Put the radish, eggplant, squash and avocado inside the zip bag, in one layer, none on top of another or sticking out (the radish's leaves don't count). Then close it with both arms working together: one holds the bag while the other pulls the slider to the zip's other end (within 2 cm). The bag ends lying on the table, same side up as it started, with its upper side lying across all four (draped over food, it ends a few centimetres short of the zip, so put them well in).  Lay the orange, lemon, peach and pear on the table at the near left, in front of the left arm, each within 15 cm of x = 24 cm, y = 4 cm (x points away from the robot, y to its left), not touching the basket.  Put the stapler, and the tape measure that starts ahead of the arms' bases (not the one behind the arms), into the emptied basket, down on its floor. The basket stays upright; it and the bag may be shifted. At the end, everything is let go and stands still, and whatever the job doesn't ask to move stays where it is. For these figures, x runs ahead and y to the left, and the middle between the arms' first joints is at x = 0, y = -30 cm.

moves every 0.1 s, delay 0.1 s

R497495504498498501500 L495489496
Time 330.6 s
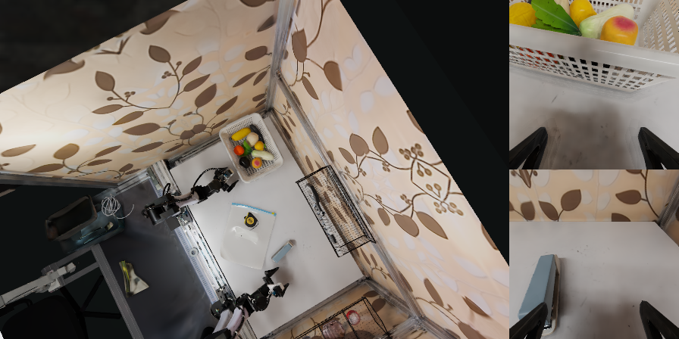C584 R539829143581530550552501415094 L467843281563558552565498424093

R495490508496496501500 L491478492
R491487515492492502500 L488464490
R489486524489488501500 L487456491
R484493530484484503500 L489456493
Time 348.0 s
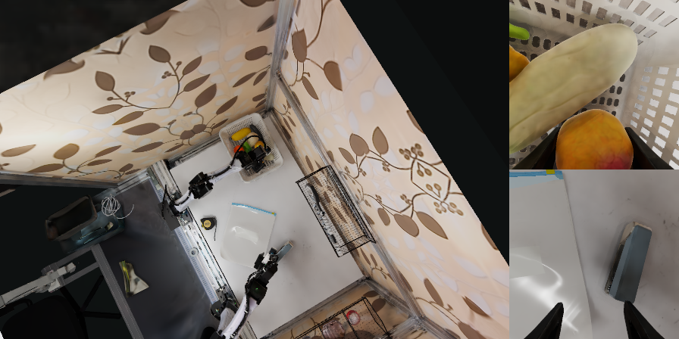C584 R523825168531588536585492447061 L506845297533594499561478424061

R534490505515521499500 L498502499499501501490
R528492506512516499500 L498502499499501501495
R522494508510511498500 L498502499499500501495
R519496508508508498500 L498502498499500501495
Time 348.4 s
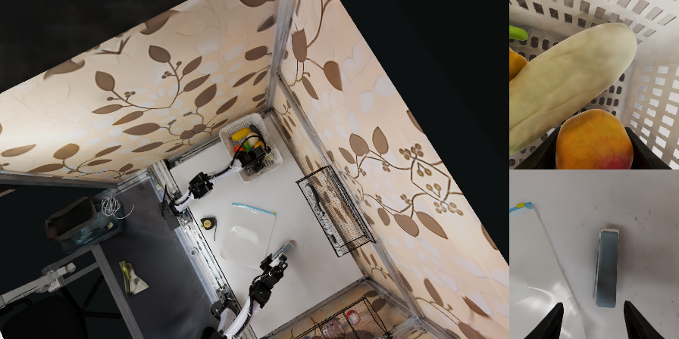C584 R529823166536585538574498432061 L506845297533594499560478423060

R515497510506505497500 L498502498499500501505
R513497510505504497500 L498502498
R512498510505503497500 L498502499
R511498510505502497500 L498502498
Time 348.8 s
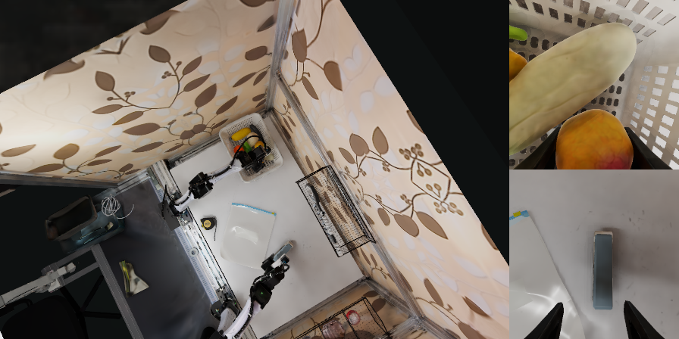C584 R530823166538584538571500430061 L506845297533594499560478423060

R511498510504502497500 L498502498
R511499510504501497500 L499502498
R509499508503501498500 L498502499
R507497507503501498500 L499502499
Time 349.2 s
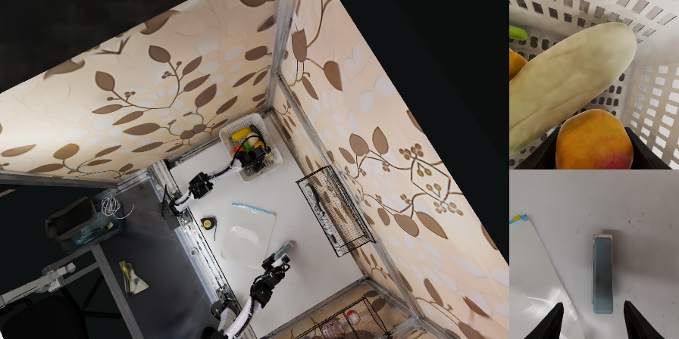C584 R532824168539584539571500429061 L506845297533594499560478423060

R505496504503501498500 L498502499
R504496503 L499501499
R502498501
hold
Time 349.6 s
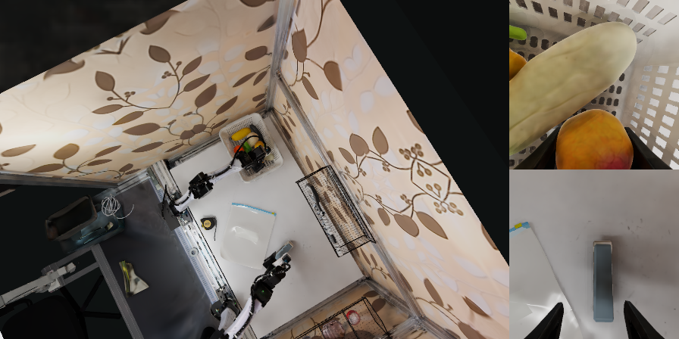C584 R533823169541582541570501429061 L506845297533594499560478423060

hold
hold
R501511496499499501500 L497488500
R503522493 L496475500
R506537493498499501500 L495456500501500498500
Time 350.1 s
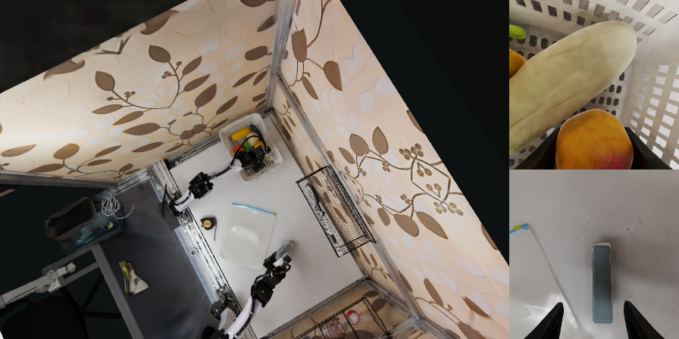C584 R534824168542581540569501428061 L505844296531595497560478423060

R507545496497498501500 L496439502504500495500
R510542506498497500500 L499415504508500488500
R513534513500497498500 L500392506512499482500
R514524517502497497500 L482381507512496482500
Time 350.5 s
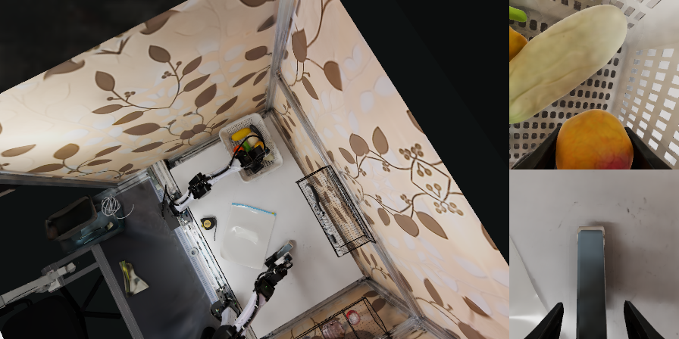C584 R537839167539585536568499427061 L502836293529595494560477423060

R513519516502497497500 L464380510512492483500
R509513512502497498500 L437409510508488491500
R507509510502497499500 L416443508503485499500
R504503507502498499500 L407471504499483504500
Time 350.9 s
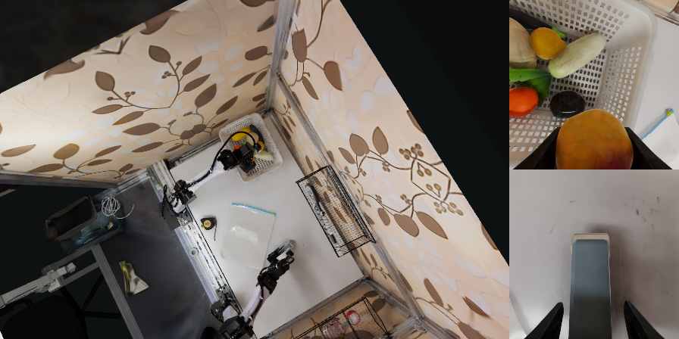C584 R540845169540584537569499427061 L490811294537593501563476426060

R503500506501498499500 L408481503499482505500
R501499505501498499495 L416487504502481501500
R500499504501498499495 L423489505506481498500
R500499504500498500490 L436504506509483496500
